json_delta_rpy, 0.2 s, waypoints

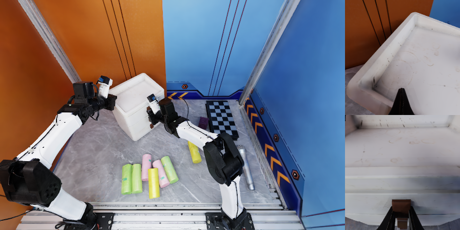R 480 64 196, 66 66 -36, 71 -71 -1, 20. L 496 234 282, 83 -28 -48, -33 -94 -2, 0. Camera -58 -63 795, 65 0 -76, 0 -100 -1

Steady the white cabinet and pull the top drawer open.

{"right": {"position": {"x": -29.2, "y": -23.3, "z": -10.5}, "rotation": {"roll": -4.8, "pitch": 5.0, "yaw": 1.3}, "grip": 0.00}, "left": {"position": {"x": -5.6, "y": 2.7, "z": -18.1}, "rotation": {"roll": 0.4, "pitch": 4.0, "yaw": 0.5}}}
